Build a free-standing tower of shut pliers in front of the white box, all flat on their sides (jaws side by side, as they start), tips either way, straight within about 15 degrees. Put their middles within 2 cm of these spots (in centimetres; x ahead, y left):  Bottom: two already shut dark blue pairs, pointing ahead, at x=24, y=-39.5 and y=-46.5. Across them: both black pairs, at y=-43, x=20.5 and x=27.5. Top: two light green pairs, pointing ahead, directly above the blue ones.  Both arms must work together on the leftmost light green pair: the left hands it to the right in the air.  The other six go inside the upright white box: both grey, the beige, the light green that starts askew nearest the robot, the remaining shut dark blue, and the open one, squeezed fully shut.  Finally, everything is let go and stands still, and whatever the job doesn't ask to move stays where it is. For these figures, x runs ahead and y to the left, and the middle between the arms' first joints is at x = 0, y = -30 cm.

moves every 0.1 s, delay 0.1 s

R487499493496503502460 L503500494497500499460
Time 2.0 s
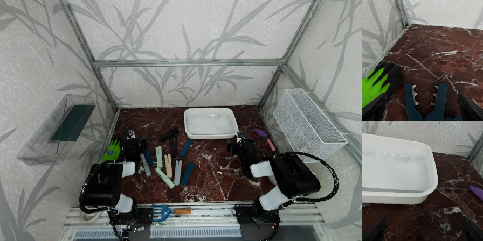C550 R586701378507536593599484499094 L426699379469542585595505532095

R475498485492505503460 L507499488494499497460
R465496479489508505477 L510498482492499496471
R467495478488511506500 L511497480492498495491
R473501477486515505500 L509500479490497495500
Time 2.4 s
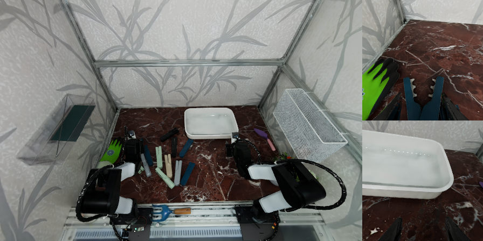C550 R574700374504541591599487502053 L429699375471547583595505530050

R489507480487514503500 L505502485491497496500
R491508478487515502500 L505501485491496496500
R487505477487515503500 L507497484491496496500
R476499475487515504500 L510494481491496495500
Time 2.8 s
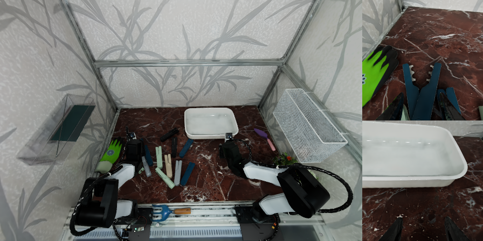C550 R565701369509553584600491495053 L431701369473557578595504531048

R483497480490512503500 L507493485494496496500
R488502478489514501500 L505495484492496496500
R487509474486514500500 L506497481491496496500
R478507472485514500500 L508495479490496496500
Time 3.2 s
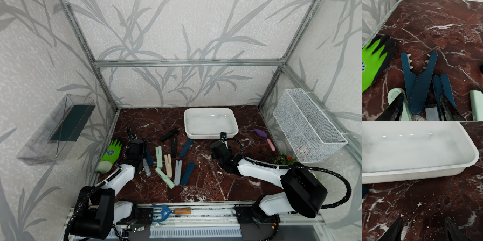C550 R554698363511562578599497488053 L435701364474564572595503531048

R485503478489512500500 L507493484493496497500
R488503477489513500500 L506495483492495497500
R487504475488514499500 L506496481491495496500
R478502473486513500500 L507495478490495496500
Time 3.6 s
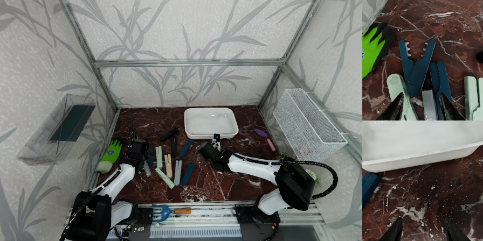C550 R544699358513571569598500481053 L438701359476572566595502532048

R484502477489511499500 L505493483493496497500
R487503475488511499500 L506494482492496496500
R485504472486512499500 L507496479491496496500
R476503470485511500500 L510495477490496495500
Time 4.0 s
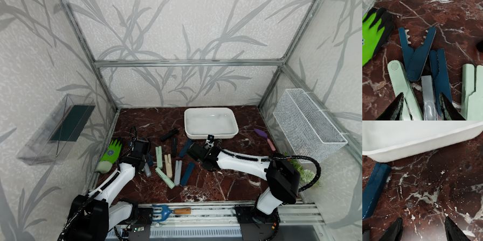C550 R534698352515578560596502473053 L440701354477578558594502534048

R483503475488509500500 L509495482493497496500
R486505474487510499500 L508497481492497496500
R485506472486510498500 L509498479491497495500
R478505472486510499500 L510497479491497495500
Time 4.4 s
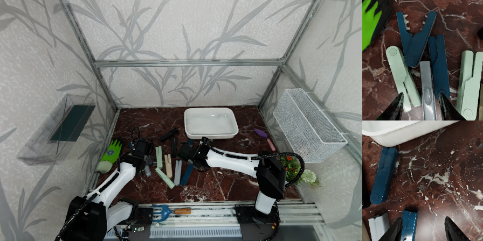C550 R524698347515585550594505465053 L443701348479584551594502535048

R483505474488508499500 L509496482493497495500
R492509477489507497500 L506500485494497496500
R498512481490507496500 L505503487495497497500
R498514483491505496500 L504503489496497497500
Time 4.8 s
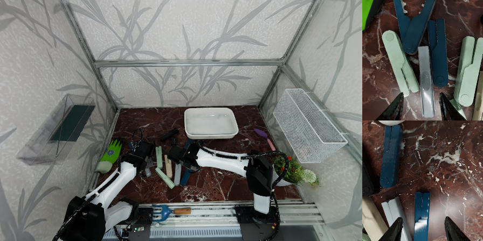C550 R514699341513591539591505458053 L446702343482588544593501536048

R498513485493504496500 L504504491496498498500
R499510487494503496500 L502505491496498499500
R499507489495503496500 L502506491496498499500
R500507490496503496500 L501507490496498499500
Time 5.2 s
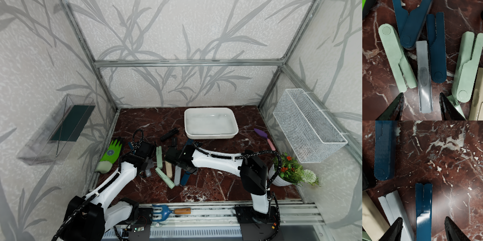C550 R511702338513593534589504455053 L447703342484589542593499537048

R501507490496502495500 L501508490495498500500
R502508490496502495500 L500509489495499500500
R502507491497501495500 L500508490495499500500
R504505493497501495500 L499506491496499500500
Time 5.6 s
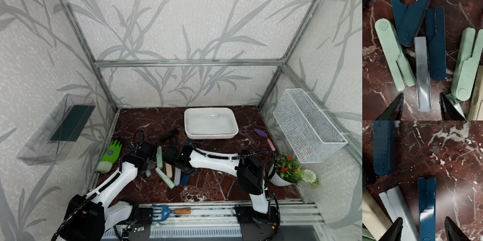C550 R509704336512594531588504453053 L448705341485590540593499537048

R506503494498501494500 L499504493497499501500
R507502496498501494500 L498504493497499501500
R508502495499500494500 L498504493497499501500
R509503495499500494500 L497504493497499501500
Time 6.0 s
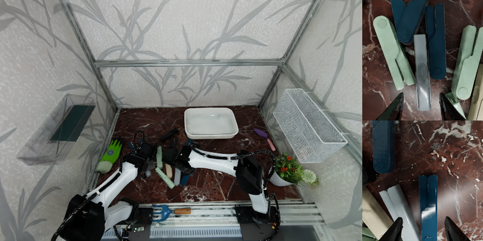C550 R508704336512594531588504453053 L448705340485590540593499538048

R509503495499500494500 L498503494497499501500
R508503496499500494500 L498502496
R506502498499500495500 L499501498
R504500500
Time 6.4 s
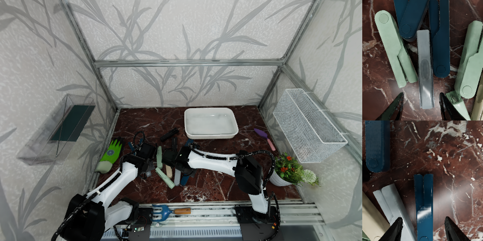C550 R510705335516594529588500453053 L448706339484591538592500538048

R502498501
R501498502
R500498502
R499498502
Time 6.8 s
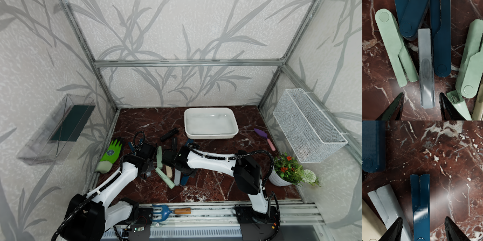C550 R511705335518594528588498453053 L448706338484591537592501538048

R499499502
R499499502
hold
hold
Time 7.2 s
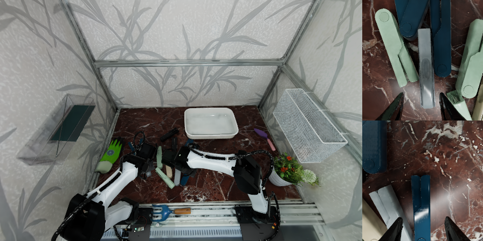C550 R511705335518594529588498453053 L448706338484591537592501538048

hold
R500511503500498501500
R501523506500497501500
R502533505500497500500
R502539503
R500536503
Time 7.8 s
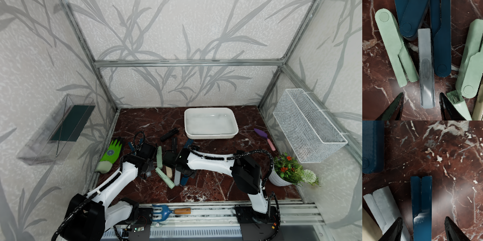C550 R511710335517594529589499454053 L448706338484591537592501538048

R499532503
R499521503
R500513502
R502508502500499500495
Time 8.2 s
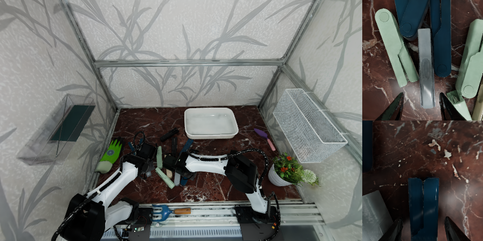C550 R510717336516594530589499454053 L448706338484591537592501538048

R504507501500499499495
R505507500499499499494
R506507500499499498494
R505506500499499499494
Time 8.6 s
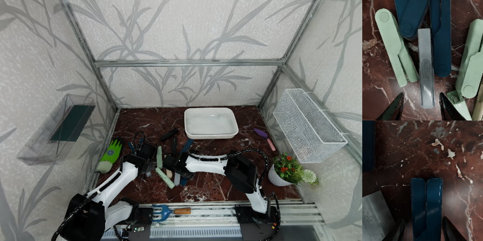C550 R510718336516594530589500455046 L448706338484591537592501538048

R502503500500499500494
R501502500500499500494
R499500500500500500494
R499499500500500500494
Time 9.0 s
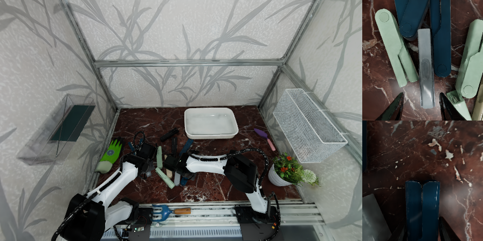C550 R511720336516594530589499455037 L448706339484591537592501538048

R499499500500500500494
R499499500500500500494
R499499500500500500494
R499499500500500500494
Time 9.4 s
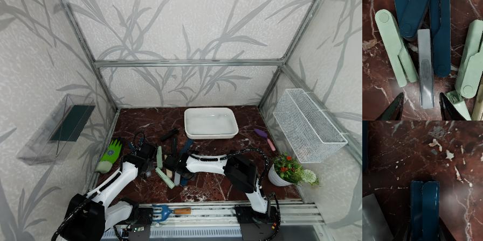C550 R511720336516594530590499455030 L448706339484591537592500538048

R499499500500500500495
R499499500500500500495
R499485500500500500507
R500470500
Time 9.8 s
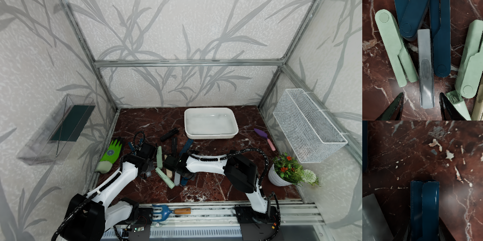C550 R511719336516594530590499455030 L448706339484591537592500538048

R509455502500498500500
R519444503500495501500
R534452506500491501500
R542463509500488502500
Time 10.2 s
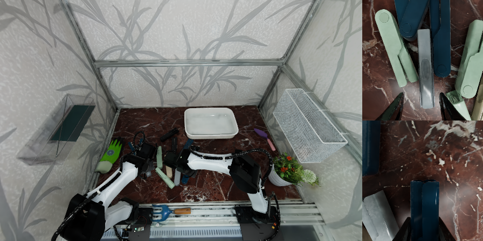C550 R513710337516594530591498458030 L448706339484591537592500538048

R548481508500486500500
R532493505500488500500
R525497506500486502500
R525497508501485504500
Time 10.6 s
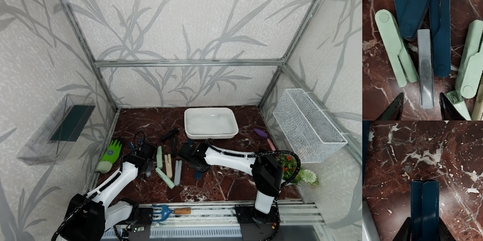C550 R529704340516594531594495467030 L448706339484591537592500538048

R533497509501483505500
R523493509502487506500
R519495510502486506500
R519500509502484506500
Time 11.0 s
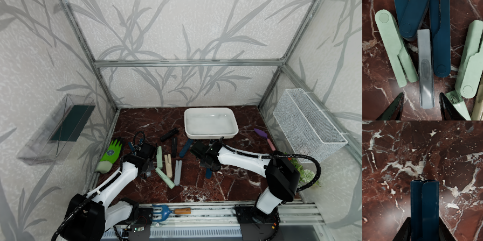C550 R540705342514594531597494476030 L448706339484591537592500538048

R525504508501483506500
R522501508501486506500
R510503508502487507500
R501507507503489507500
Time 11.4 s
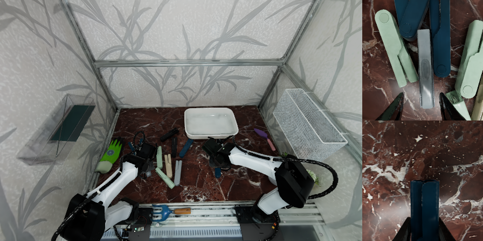C550 R552707344511595530599493487030 L448706339484591537592500538048

R500510504503490506500
R499508505503492506500
R498503506503494507500
R496501507504495507500
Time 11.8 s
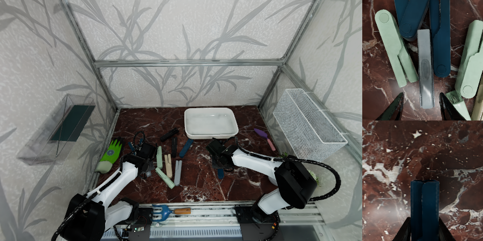C550 R555712344508595530600493495030 L448706339484591537592500538048

R496501505504495507500
R497501504503496507500
R497500504503496506500
R496499505504497506500
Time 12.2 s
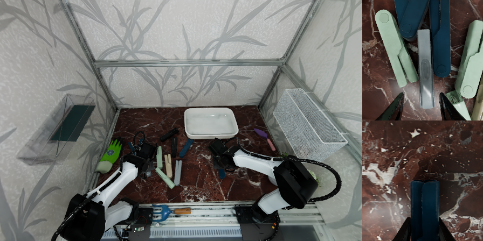C550 R557714345507595530600494498030 L448706339484591537592500538048

R494498504504497506500
R494497503503498506500
R493495503503498506500
R493495502503499506500
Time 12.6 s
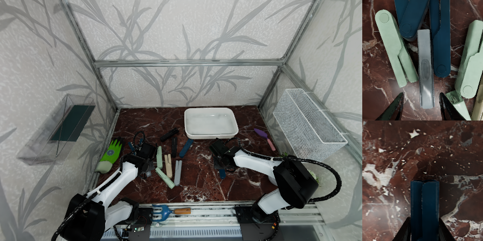C550 R557715345506595531600494499030 L448706339484591537592500538048

R493495502503499506500
R493495502503499506500
R494495502502499505500
R496497502502499504500
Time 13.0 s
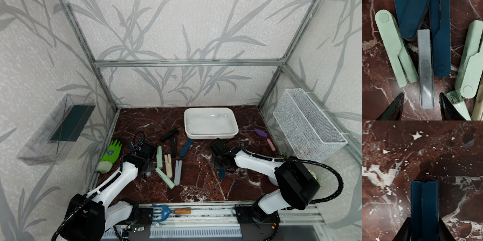C550 R556715345503595532600497500030 L448706339484591537592500538048

R498499501
hold
hold
hold
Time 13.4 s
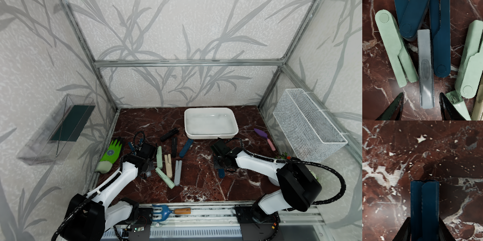C550 R555714346500594533600500501030 L448706339484591537592500538048

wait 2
R501502499 L501501500505499502495
R501505499 L502501500510499504495
R501507499 L503503500516498507500
R500507500 L501506499519496509500
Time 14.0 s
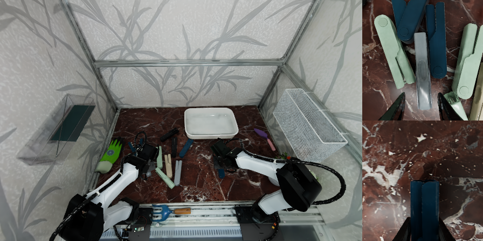C550 R555715345500594533600500501030 L449705339483589543593500537043

R500508500 L499508501521494510500
R500509500 L498508503522493509500
R501509499 L495517504518493506500
R501509499 L494527504513493504500
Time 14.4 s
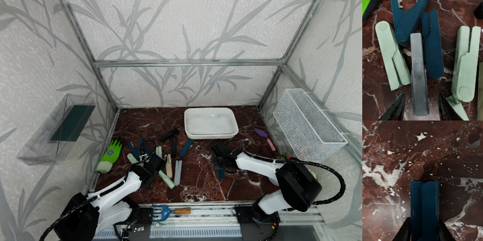C550 R555716345499594534600500501030 L451708339475578558593503537043

R501510499 L494530504508494502500
R501511499 L497526503506496500500
R501510499 L500513504506498498500
R501509499 L500506503505498498500
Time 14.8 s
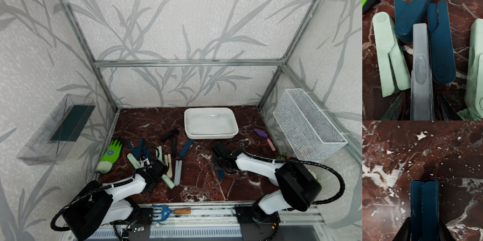C550 R555717346499594535600501501030 L450717339469573561591504541043

R501507499498501498524 L499503500503499499495
R502507498498501498524 L497504497501499500495
R502507498497501498514 L495505495500499501494
R502507498498501498500 L495506494499499501494
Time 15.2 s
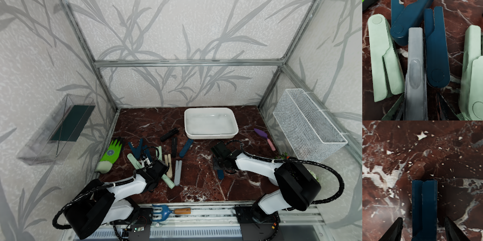C550 R555717346499594535600501501053 L451717341471571564591500542038

R501505498 L496505495499499501494
R501502500 L497503497500500501494
L498502498500500501494
L499501499500500501494
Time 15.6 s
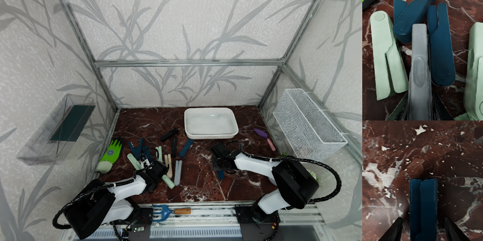C550 R556719345500594533600500501053 L449718340470571563591501542028

L500500500500500500494
L500500500500500500494
L500500500500500500495
L500500500500500500495
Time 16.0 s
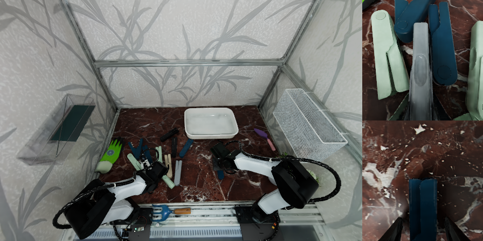C550 R556719345500594533600500500053 L449718339470571563591501542026

R500492500 L500486500500500500507
R500485500 L500473500
R500475500 L506455505499501500500
R499465502 L511443511499503500500
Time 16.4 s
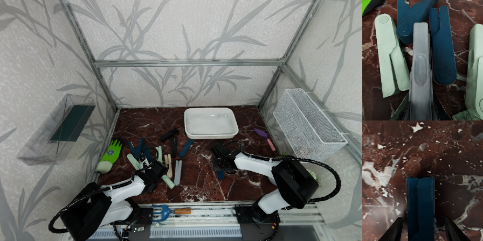C550 R556718345502595532600498500053 L449714340470571564591500542026

R500461503 L519455516497505501500
R502463503501499501500 L523471517494508502500
R504468501 L526485518492510503500
R508471503500497499500 L531489522492511502500
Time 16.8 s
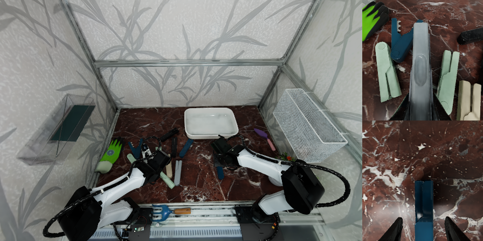C550 R555708347500594534600500499053 L456700347472570566592499540026

R509471505500495500500 L536487526495512500500
R509470508501494500500 L538486529496513499500
R508469510501493501500 L539487530496513499500
R506470510502492501500 L541486532497513498500
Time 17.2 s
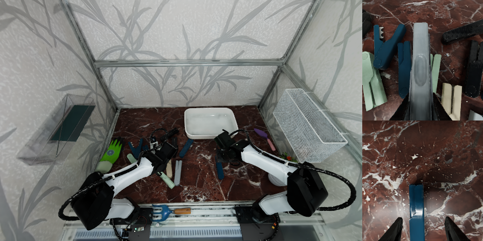C550 R559701350502594535600498499053 L465698354476573564595503532026

R507471510502491502500 L542486533497513497500
R507472510502490502500 L542487532497513497500
R507471512502490502500 L542487532497513497500
R506471513503490502500 L541487532497513498500
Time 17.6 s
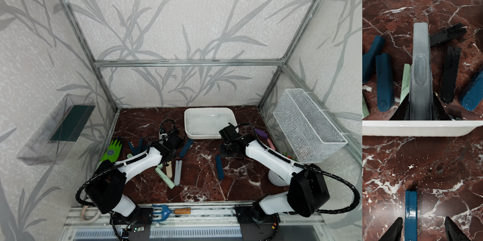C550 R563695354501593536600498503053 L476695364483575563597504522026

R505472513503490502500 L540488531497513498500
R506475513502490502500 L539488530497513498500
R506476514502489502500 L538489529496513499500
R505486513502490502500 L538489529496513499500
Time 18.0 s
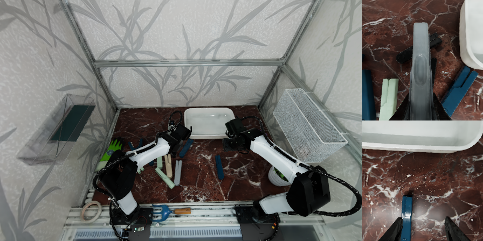C550 R567686360498592540600499508053 L489691376491577563599503511026

R503497512501490502500 L538489529495513499500
R502505510500490501500 L537490528495513499500
R499503509501491502500 L537491528495513499500
R496500506502493502500 L536492527495513500500
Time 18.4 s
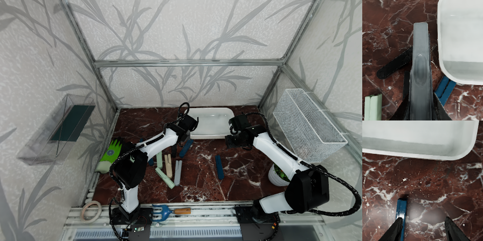C550 R571687364497592539599498513053 L501688386497578562600502502026

R493498504502494503500 L536493527495513500500
R493498502502495503500 L536494526495513500500
R494498501501496502500 L534496525494513500500
R494499501501496502500 L531498522494512500500
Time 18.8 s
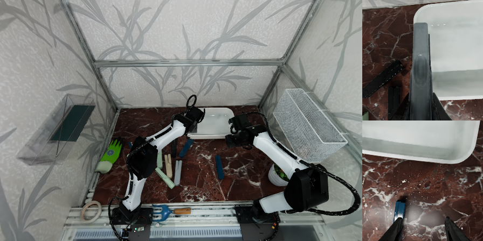C550 R570686364496592540599498515053 L511686395503579561600502493026

R495499500501497502500 L524500515495510500500
R497499500 L518505510495509500500
L514508507495508500500
L514508508496507500500
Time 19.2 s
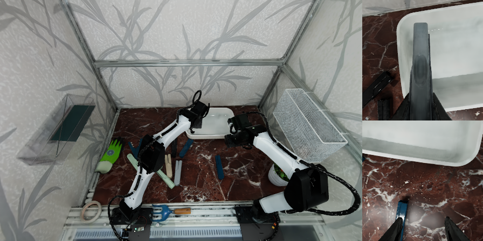C550 R569686365493591541598499517053 L519686401507581559599502486026

L514508507497507499500
L512507506497506499500
L510505506498506499500
R501498500 L511503507498505498500
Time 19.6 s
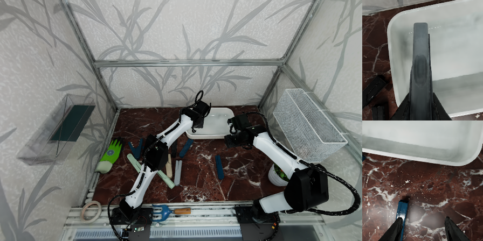C550 R569687365493591540598500518053 L522689403508582556598502483026

R500498500 L511503506498505498500
L511503506498505498500
L508504504498505499500
L506503502498504499500
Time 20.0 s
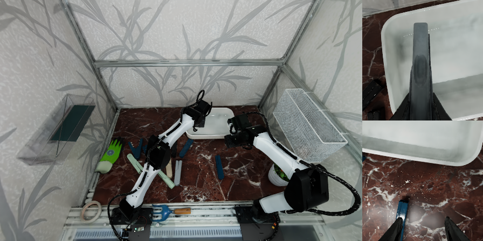C550 R569686365493591541598500518053 L524690405510582556598502480026

L504501501499504499500
L504500501499503498500
L504499501499503498500
L504499501499503498500
